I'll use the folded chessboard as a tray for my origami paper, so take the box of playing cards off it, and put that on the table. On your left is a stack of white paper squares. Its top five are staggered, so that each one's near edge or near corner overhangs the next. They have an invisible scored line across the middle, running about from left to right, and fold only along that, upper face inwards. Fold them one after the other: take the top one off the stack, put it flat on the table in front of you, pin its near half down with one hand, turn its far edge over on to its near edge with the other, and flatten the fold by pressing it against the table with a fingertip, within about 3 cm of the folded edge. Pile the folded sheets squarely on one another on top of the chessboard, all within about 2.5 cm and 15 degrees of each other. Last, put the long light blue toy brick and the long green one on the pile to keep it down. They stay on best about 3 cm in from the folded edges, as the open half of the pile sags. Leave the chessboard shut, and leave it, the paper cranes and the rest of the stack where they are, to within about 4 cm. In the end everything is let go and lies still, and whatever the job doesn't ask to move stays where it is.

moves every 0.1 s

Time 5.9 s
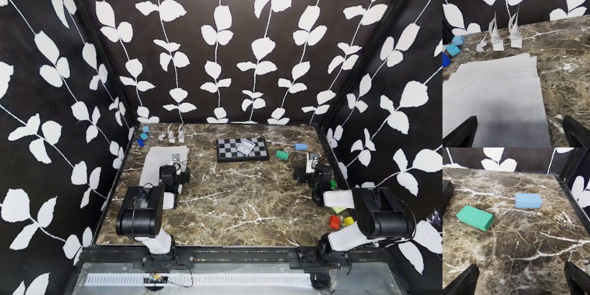C552 R607702379508546588599490497093 L449703377493545589599516500093

R486497504500503501500 L500498496498502506500
R473493509500506501500 L500495492497503511500
R466491512500508502500 L500493490496504514500
R468487516501512502500 L500490488496505517500
R473488516500516502500 L499492487494505519500
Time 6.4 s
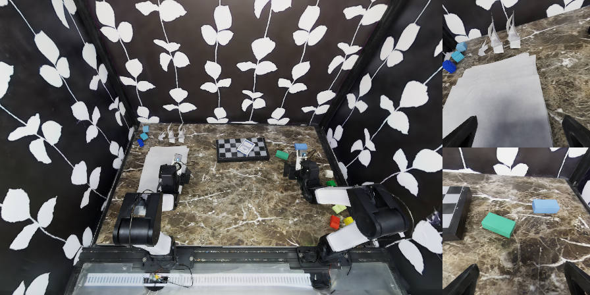C552 R593700382509546588599491495093 L449701375492546589596528495093

R476491513499516502500 L499496486493504519500
R475492512499517502500 L498497485493504519494
R475493511499518502500 L498497485493504520494
R476494510499517502500 L497496485493504519500
R475494510499517502500 L497496485493504520500
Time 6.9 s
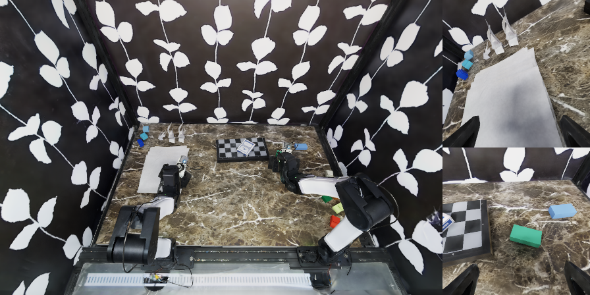C552 R579696387517547587599493485093 L450698371487548587588546487088

R475495510499517501500 L497497484492504520500
R475496509499516501500 L497497485493504519500
R473497509499516500500 L496497485493504519494
R474498508499517500500 L496497486493504520494
R476498508499516500500 L496498486493504519500
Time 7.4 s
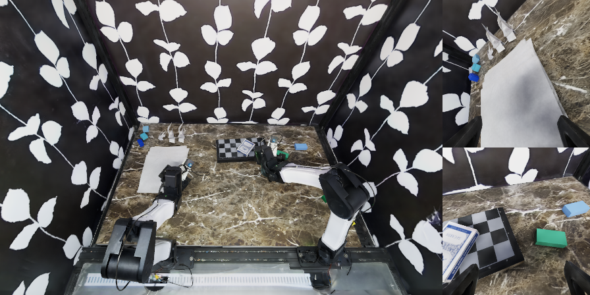C552 R562694394527548583596497471093 L450696366482551584573564477082

R475500506499515500500 L497498486493504519500
R474501506499516499500 L496497486494504519500
R475501505499515498500 L496497487494503518500
R474502505499514498500 L496498486494503518500
R475502503498515497500 L496500485494503519500
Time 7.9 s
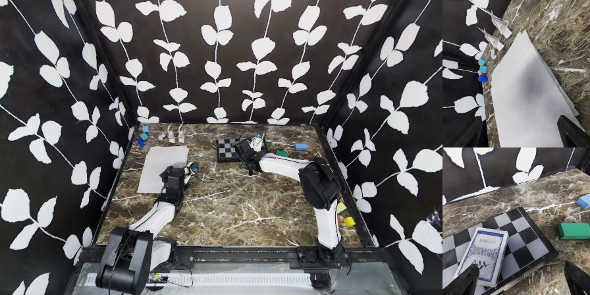C552 R546693399535550579591501459093 L451695362476552582557576469082

R478502504498514497500 L496500486494503518500
R477503502498514497500 L495500486494503518500
R482504498498513495500 L494500488495503516500
R485503498498512494500 L495500488496502515500
R491504496498511493500 L496500489496502513500
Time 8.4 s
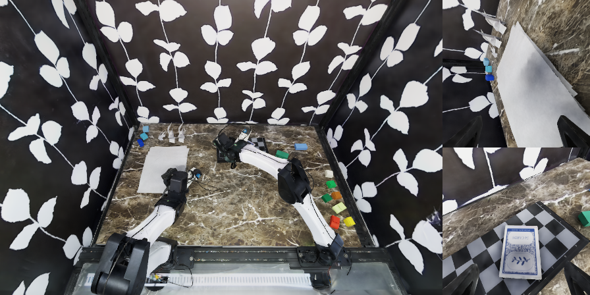C552 R531693404542553574585505448093 L450695358471551581540583461082

R502503493497508492500 L497500488495503516500
R510502490498506492500 L496499486495504519500
R514502489498504491500 L496500484494504521500
R510499493500503493500 L495500484494503521500
R508498495501502493500 L494499487495502519500
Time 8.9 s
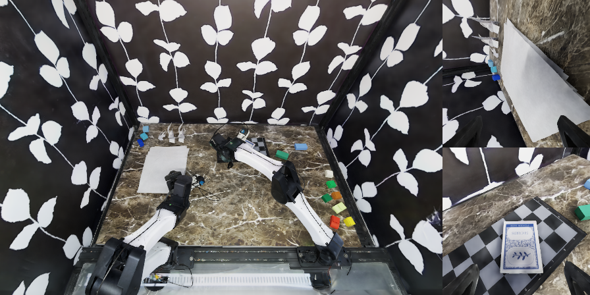C552 R531695403546554571583502445093 L451695354467550580519587454082

R507498495501502494500 L493499487495502518500
R506498497501502495500 L493499487495502517500
R504500497500501496500 L494499487495502517500
R502501499 L495499490497501513500
L494500493498500509500
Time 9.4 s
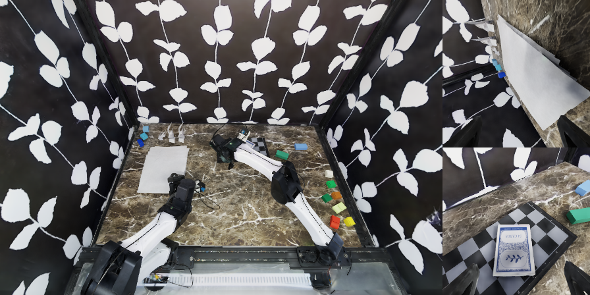C552 R533694402550551570582498443093 L451695351462547579501586449082

R499502501 L494499495499499506500
R498502501 L496498497500499503500
R498501501 L496497498
R498499501 L497497498
R498497501 L497498498
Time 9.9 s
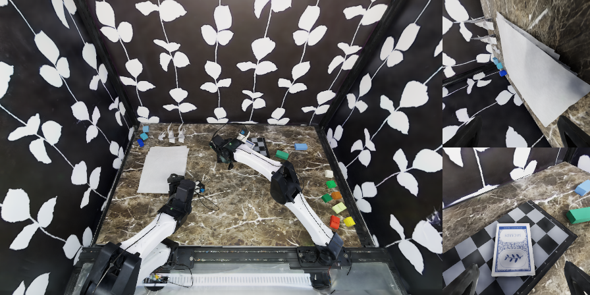C552 R533695402550550570582497443093 L450694350460546579499586449082

R499498501 L498500498
R499498500 L499502498
L499502499
hold
hold
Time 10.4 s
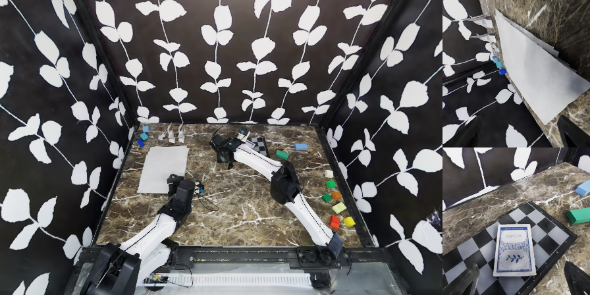C552 R533694403550550571582498443093 L450695350459546579498586449082

hold
R503511509 L500504498
R506519517500498500500 L499508496
R507521518 L499508496
R509524518 L499507497
R508516521 L500504499503500499500
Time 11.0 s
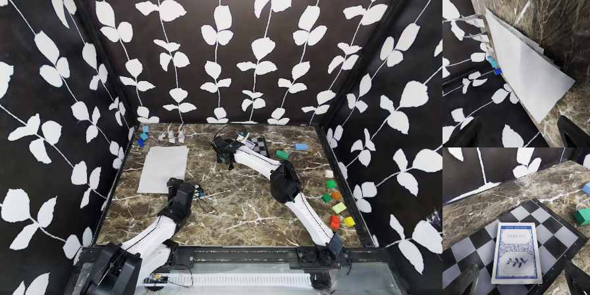C552 R533699405549550571583497445093 L449699347459548578497584446082

R507516519500499502500 L500504500503500498500
R506519515 L501504501503500498500
R506522511 L501505502503500498500
R505521509 L502506502503500499500
R505518507 L502505502
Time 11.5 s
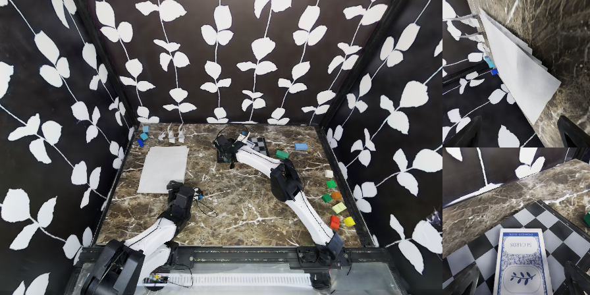C552 R535702409548549573584499445093 L448702346459548578497584446082

R506517507 L502503503503500498500
R507517507 L502502504503500498500
R507518508 L502504503503500498500
R507518508 L502506503
R506516507 L502503503503500499500
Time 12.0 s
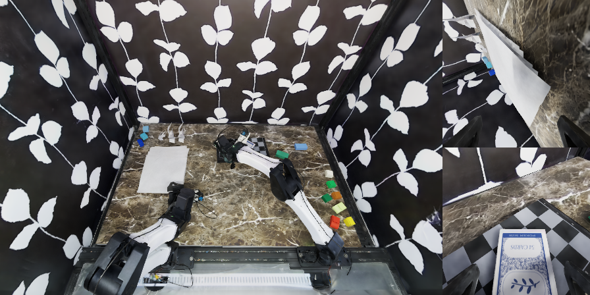C552 R535705411548549573584499445093 L448705346459548578497584446082

R505513505 L502499504503500498500
R505511504 L502495505503500498500
R505511503 L502496504503500498500
R505511503 L502496504
R505510503 L502496504
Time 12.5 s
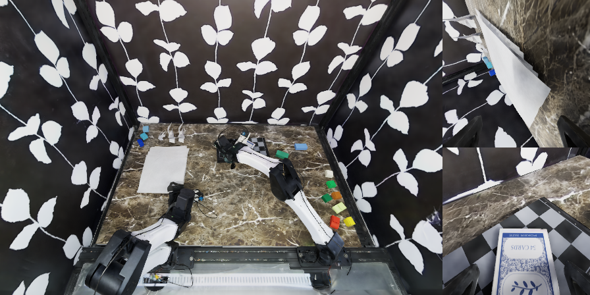C552 R536706412548550573584499446093 L448706346459547578497585448082

R505509503 L502497503
R503506502 L502499502
R501504500 L502500501
hold
hold
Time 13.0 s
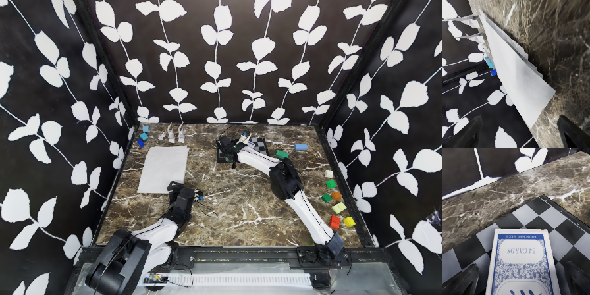C552 R537708412548551572584498445093 L448705346459546579498586449082

hold
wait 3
L500502500
L500504500
L500506500
L500507500
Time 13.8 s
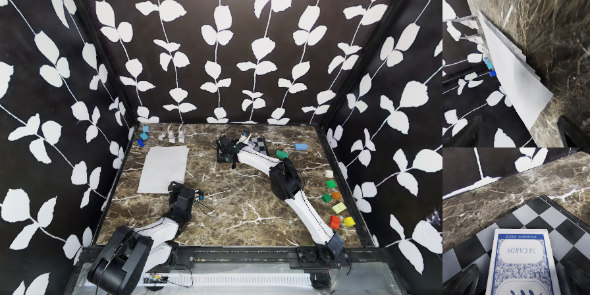C552 R537708412548551572584498445093 L449706347460547579498586448082

L499508499
L499507499
L500506500
L500505500
L500506500
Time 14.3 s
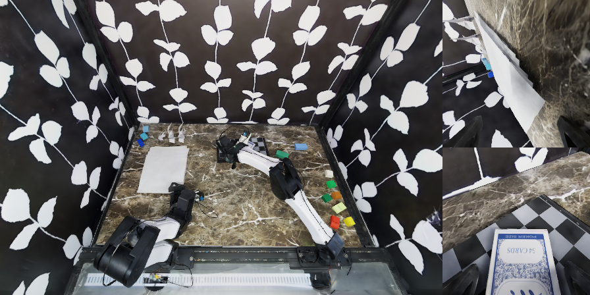C552 R537708412548551572584498445093 L449709347460546579499586449082

L499508498
L498510497
L500500500500500500500
L500500500500500500500
hold
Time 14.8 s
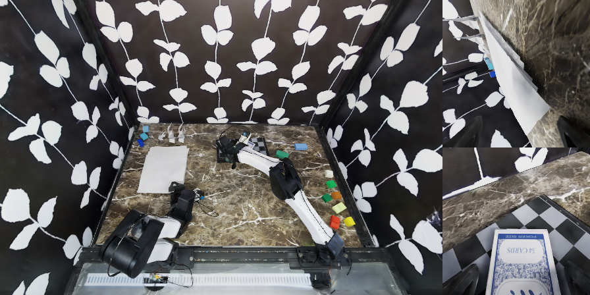C552 R537708412548551572584498445093 L449708348460544580500588452082

hold
hold
R500499500500500500460 L499501505498500501500
R500499500500500500460 L499501511497500501500
R500499500500500500475 L499501516496501502500
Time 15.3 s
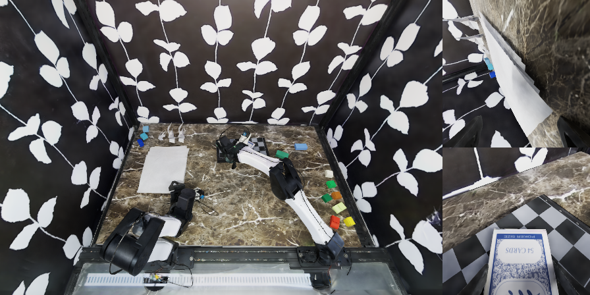C552 R537708412548551572584498445065 L449708350459545580500587451082

R500499500500500500486 L499501519496501503500
R499484498500500500486 L499501513496502503500
R497470496500500500486 L500501507497502502500
R497464496 L500501503498502502500
R498452495502499502490
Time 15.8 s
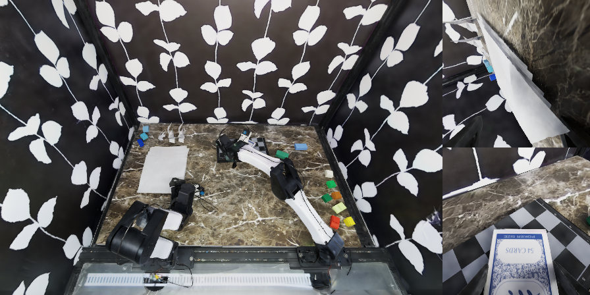C552 R538705412549552570584494445065 L449709353459546579499586449082

R500446491503498503490
R512452484503494503490
R522459479504490504490
R525468481505488505490
R521474490508487508490
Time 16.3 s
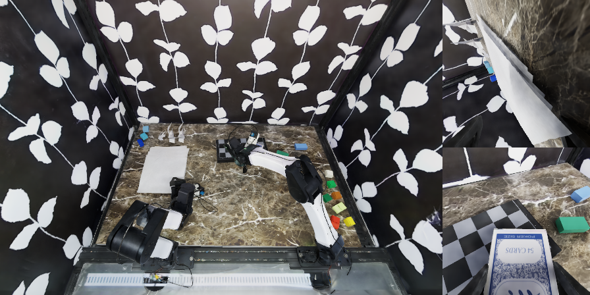C552 R546699401546554570587487452065 L449709354460546579498586449082

R521478497510487509490
R525482496509486508490
R514479502509488508490
R512476503510487509490
R513476501510486509490
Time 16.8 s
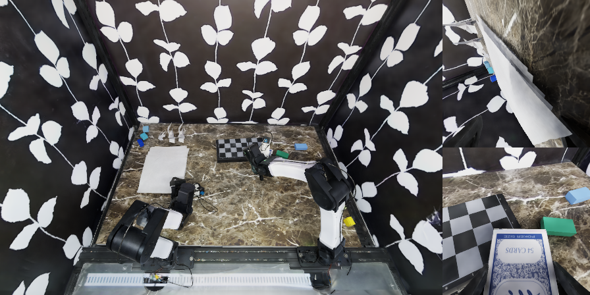C552 R560701393534555576593490466065 L449709354460546579497586448082

R522480493509485508490
R515478499509488508490
R513477501510487508490
R513478499510485508490
R521482492509484507490
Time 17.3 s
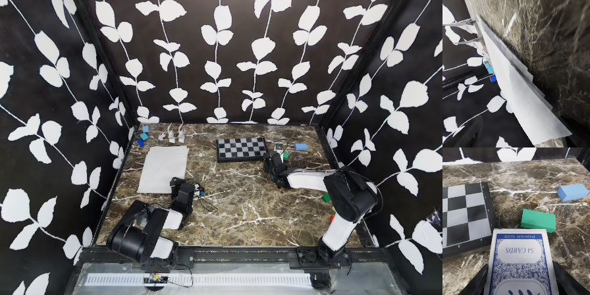C552 R574704385522557579597492479065 L449709354460546579497586448082

R515479498509487507490
R512477500510486507490
R512478499511484507490
R520482492510483506490
R512481498510486505490
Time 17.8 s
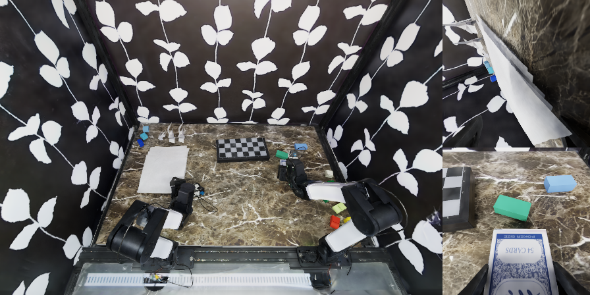C552 R587706378512559580599494490065 L449709354460546579497586448082

R507482501510485505490
R506485502511484505490
R503485502510486505490
R500490505511490504490
R491491511512491504490
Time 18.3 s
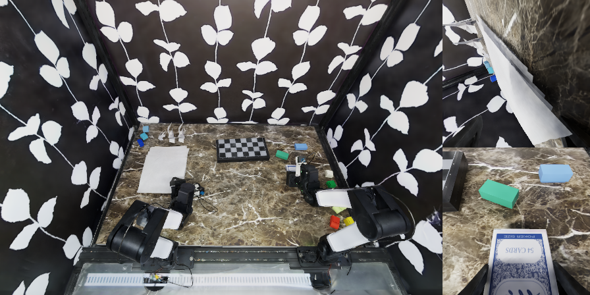C552 R594710374503559581600496499065 L449709354460546579497586448082

R490496513512492504490
R491500512510494504490
R493496513510496504490
R493487515511497504490
R494489512510497503490
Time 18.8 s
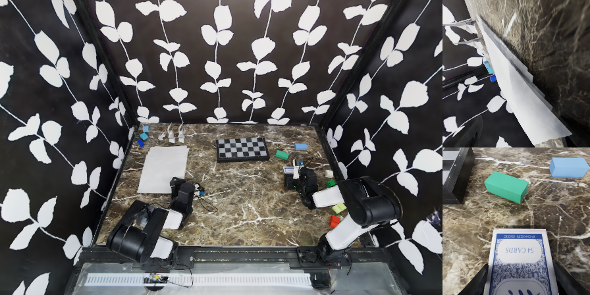C552 R592715374499557582600498503065 L449709354460546579497586448082

R495492510508497503490
R495494509508498503490
R495497508506498502490
R496499506505498502490
R496501505504498502490
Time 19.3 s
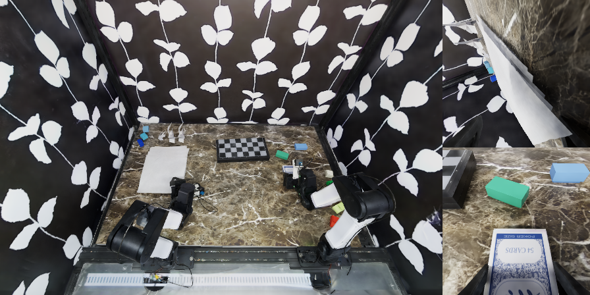C552 R592715376498553585600498504065 L449709354460546579497586448082

R496500503503498502490
R496500502502498502490
R496500500501498502490
R496500500501498502490
R496500500501498502490
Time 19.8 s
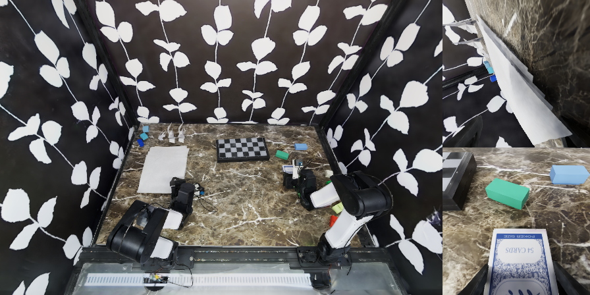C552 R592716377498552585600498504065 L449709354460546579497586449082

R496499500501498502490
R496499500501498502490
R497499500
R497499501
R497499501
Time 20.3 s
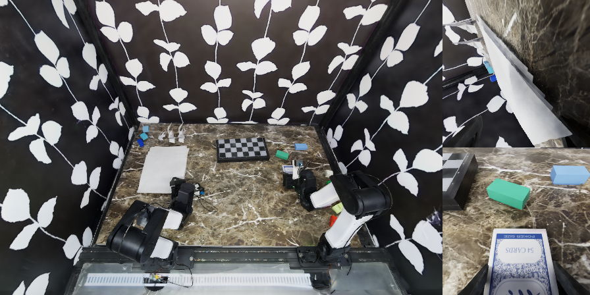C552 R592716377497552586600498504065 L449709354460546579497586449082

R498499501
hold
hold
hold
hold
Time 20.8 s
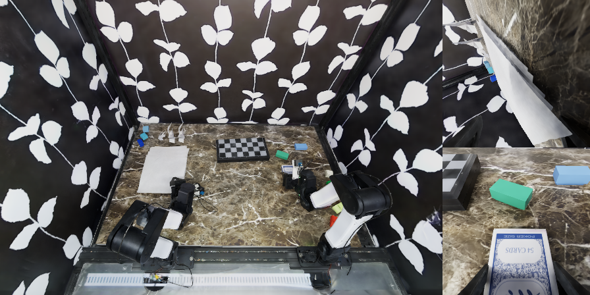C552 R591716377496551586600499505065 L449709354460546579497586449082

hold
R501500501500500500524 L500500499500500500483
R501500501500500500524 L500500499500500500483
R501499501500501500517 L500498501501500499491
R502499501 L501495503503500499500
